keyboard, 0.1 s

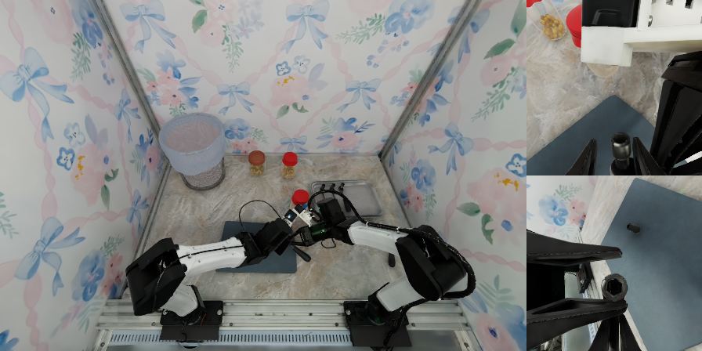R 103 794 331, -88 45 -12, 36 82 44, 10. L 75 780 363, 42 67 61, 75 13 -65, 33. Camera 901, 0 78 63, 100 -1 0

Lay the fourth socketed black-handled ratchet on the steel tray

R> x10 L> d2 r6
